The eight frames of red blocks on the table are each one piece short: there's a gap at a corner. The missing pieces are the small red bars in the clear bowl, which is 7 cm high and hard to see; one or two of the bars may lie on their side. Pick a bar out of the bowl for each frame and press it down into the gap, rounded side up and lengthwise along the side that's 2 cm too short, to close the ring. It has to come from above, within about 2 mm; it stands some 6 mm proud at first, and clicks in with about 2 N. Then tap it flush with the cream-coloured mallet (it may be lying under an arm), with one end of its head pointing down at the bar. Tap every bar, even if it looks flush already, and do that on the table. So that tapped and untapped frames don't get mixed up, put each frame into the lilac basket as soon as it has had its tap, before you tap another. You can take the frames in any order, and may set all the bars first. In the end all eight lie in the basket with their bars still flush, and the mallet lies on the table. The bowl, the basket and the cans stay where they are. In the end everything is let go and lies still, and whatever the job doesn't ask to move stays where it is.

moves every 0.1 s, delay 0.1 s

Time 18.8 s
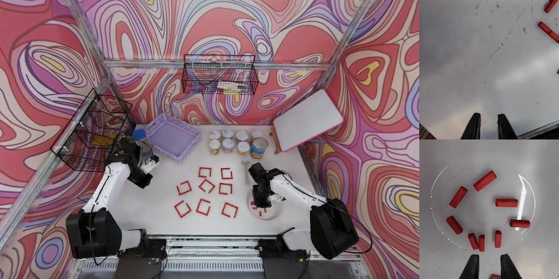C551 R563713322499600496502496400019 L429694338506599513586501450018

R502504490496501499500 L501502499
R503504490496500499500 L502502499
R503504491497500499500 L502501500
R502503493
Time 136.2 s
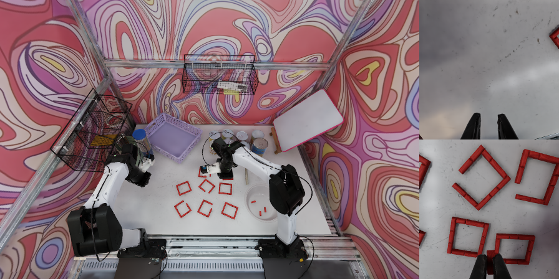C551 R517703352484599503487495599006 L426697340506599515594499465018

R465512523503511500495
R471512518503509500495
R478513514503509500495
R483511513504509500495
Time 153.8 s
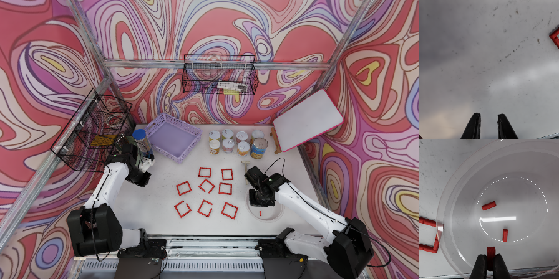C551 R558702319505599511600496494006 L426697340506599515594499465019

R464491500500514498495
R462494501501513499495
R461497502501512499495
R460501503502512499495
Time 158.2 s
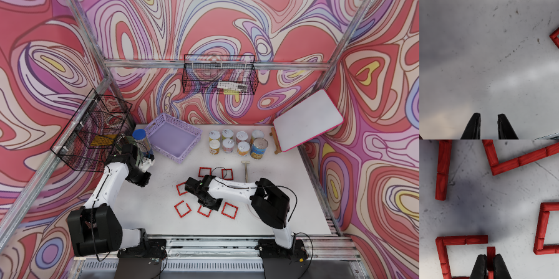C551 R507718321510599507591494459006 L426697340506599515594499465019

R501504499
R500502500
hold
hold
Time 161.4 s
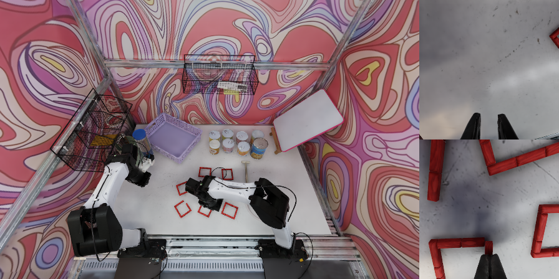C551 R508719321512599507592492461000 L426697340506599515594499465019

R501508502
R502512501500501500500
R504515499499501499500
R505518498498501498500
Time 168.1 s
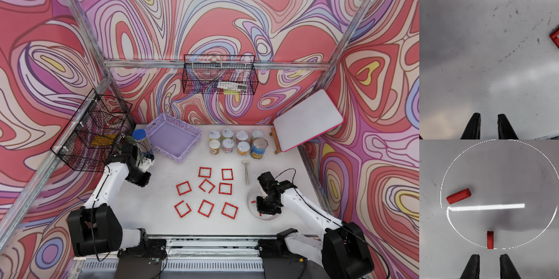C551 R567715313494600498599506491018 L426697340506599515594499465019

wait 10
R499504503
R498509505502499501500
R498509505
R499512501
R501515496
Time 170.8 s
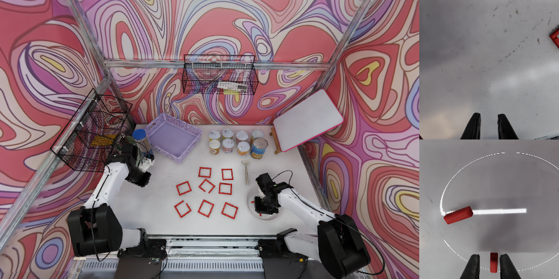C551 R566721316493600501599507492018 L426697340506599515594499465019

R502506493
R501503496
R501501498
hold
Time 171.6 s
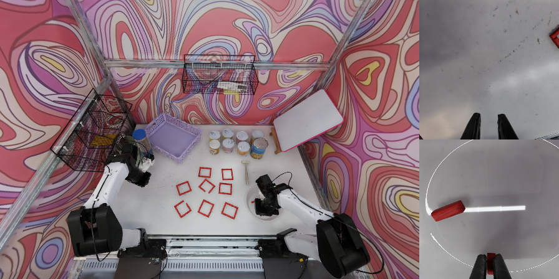C551 R567722314494600498600506492006 L426697340506599515594499465019

R500500500500500500495
R500500500500500500495
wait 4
R499493500500498500495
R499485500500496500495
R495472503501493500495
R491459506501490501495
R480449509501485500495
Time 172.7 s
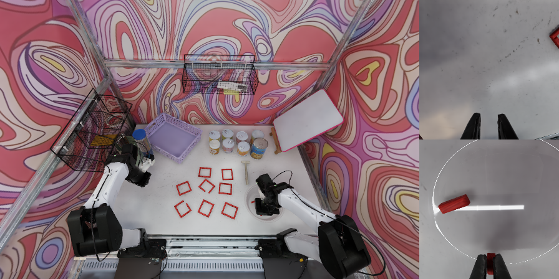C551 R566718314494600498600506496006 L426697340506599515594499465019

R473446508499482500495
R467456507498482499495
R468468506496485498495
R470478505496487497495
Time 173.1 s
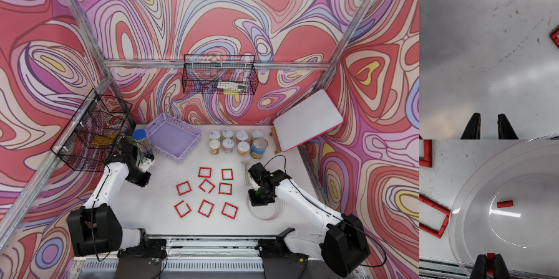C551 R556703320492600501598508515006 L426697340506599515594499465019

R468483507497488497495
R464485511499488498495
R463488513499489499495
R462492515500489499495
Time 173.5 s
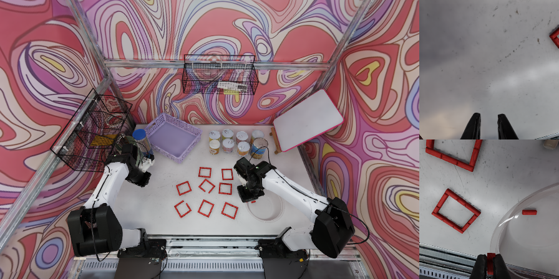C551 R544699322494600496595506530006 L426697340506599515594499465019

R462495516500489499495
R462497515500489499495
R461500516500489500495
R461503516501488500495
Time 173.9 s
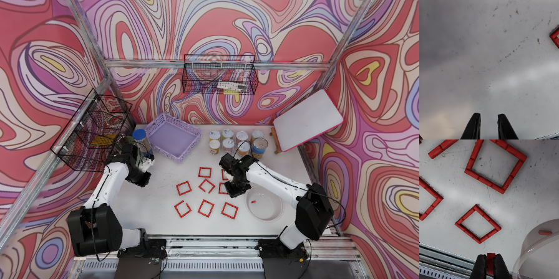C551 R531698327496600495591506541006 L426697340506599515594499465019

R461504515501488500495
R461508515501487500495
R460510516501487500495
R461511517501487500495
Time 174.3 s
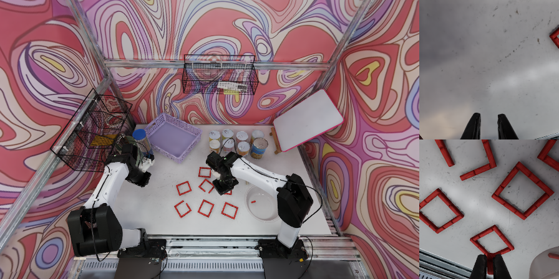C551 R519701332497600495585505552006 L426697340506599515594499465019

R462515516501486500495
R466517514501486500495
R471517512501486500495
R476513510501488501495
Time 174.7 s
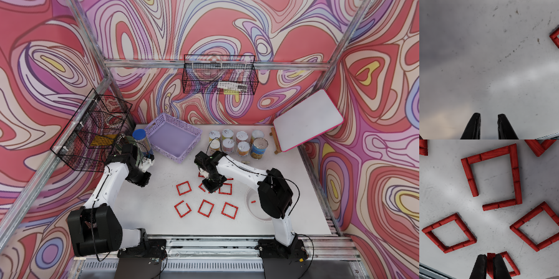C551 R508707336498600494577505563006 L426697340506599515594499465019

R482512509502489501495
R486511507502490501495
R488512506502491501495
R488511506501492501495
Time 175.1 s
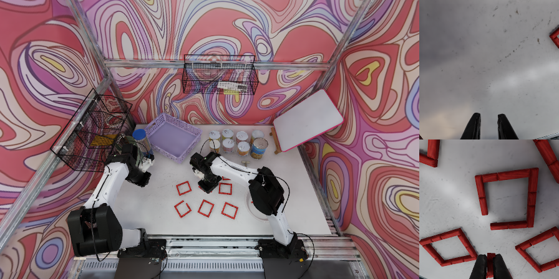C551 R503712337499600493570505571006 L426697340506599515594499465019

R489509506501493501495
R489508506502494501495
R490507505502494501495
R490507504502494501495
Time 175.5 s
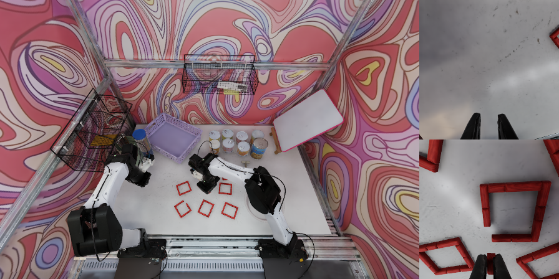C551 R502715338499600493566505575006 L426697340506599515594499465019

R491507504501495501495
R492505504501497501495
R493502504
R494500504
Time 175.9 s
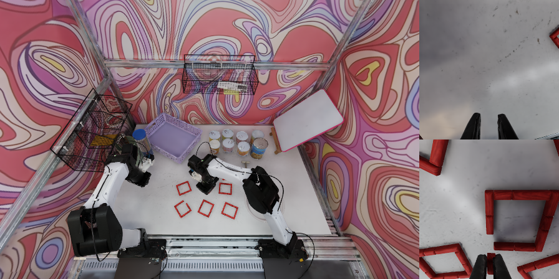C551 R501717338499600493563506578006 L426697340506599515594499465019

R494500504
R495500504
R495500504
R496500503
R498501501
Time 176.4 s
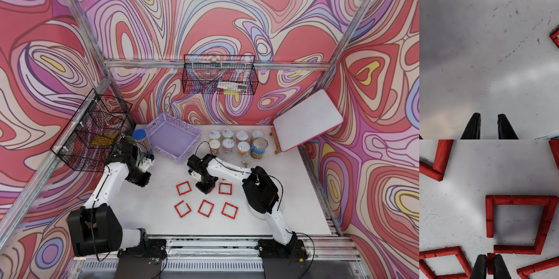C551 R500717339499600494562506578006 L426697340506599515594499465019

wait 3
R500503500
R500506499
R500508498500499500495
R501507498
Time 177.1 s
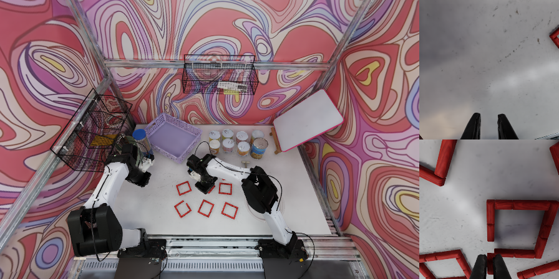C551 R499717339498600495562506578006 L426697340506599515594499465019

R503507497
R505506497
R505506496
R506506496
R506506496
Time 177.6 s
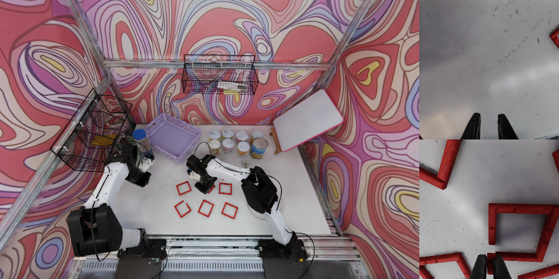C551 R498718339497600495561506579006 L426697340506599515594499465019

R505504497
R502502499
hold
hold
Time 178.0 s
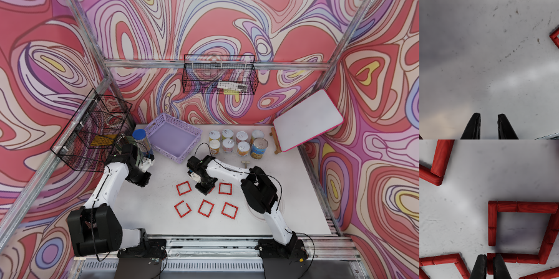C551 R499719339498600494561506579006 L426697340506599515594499465019

R501501500
R501502501
R501503501
R500503501
R501504500
R501505500
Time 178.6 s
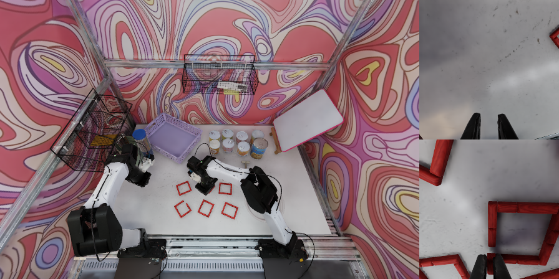C551 R499720339498600494561506579006 L426697340506599515594499465019

R501504500
R500502501
hold
hold
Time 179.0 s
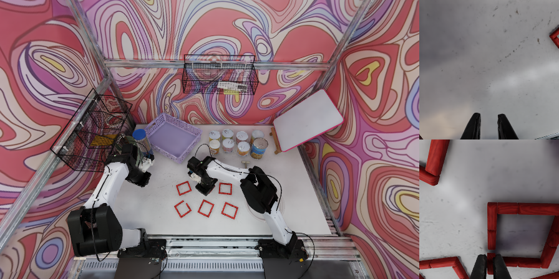C551 R500721339498600494561505579006 L426697340506599515594499465019

hold
R500496500500500500514
R501491500500500500511
R501487499500500500508
R503484499
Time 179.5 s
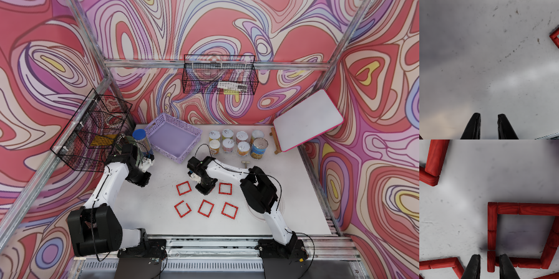C551 R500721338499600494561506579017 L426697340506599515594499465019

R501484499
R500484501
R498484502
R497484503
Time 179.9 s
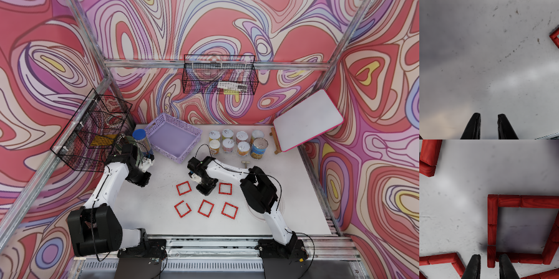C551 R501721338500600493561506579017 L426697340506599515594499465019

R497484502502500502500
R497485503502500502484
R497489503502500502484
R498493502
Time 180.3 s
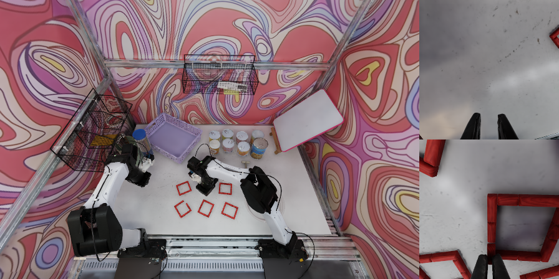C551 R500720338500600493561506579002 L426697340506599515594499465019

R498497501
R499500501
R499503501
R500508500
R502513498500500500500
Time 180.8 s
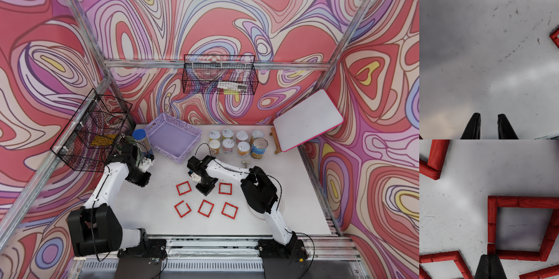C551 R500720338500600493561506579000 L426697340506599515594499465019

R504517497499500498500
R507523495498500497500
R510530493496500495500
R513537491495500493500
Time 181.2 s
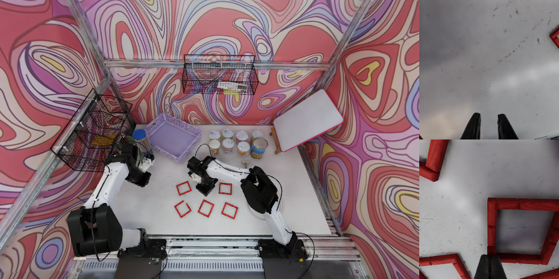C551 R500720338499600494561506579000 L426697340506599515594499465019

R513535491495500493500
R511532492495500493500
R506515495498500497500
R499499499500500500500
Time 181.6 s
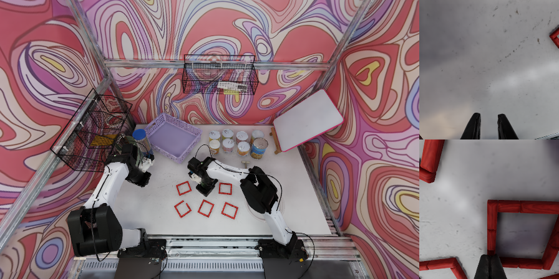C551 R500721338499600494561505579000 L426697340506599515594499465019

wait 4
R500492500500500500519
R500484500500500500519
R502481500501497501513
R504481499502493501500
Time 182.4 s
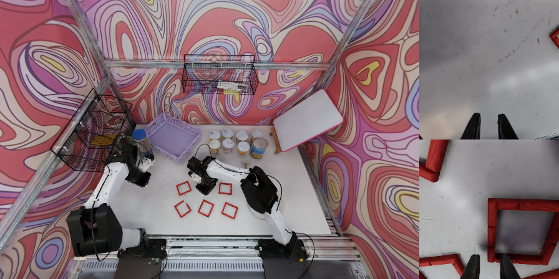C551 R500720338499600494561505579018 L426697340506599515594499465019

R515476496503486502500
R526470495504480502500
R536469492504479502500
R541472494504480501500
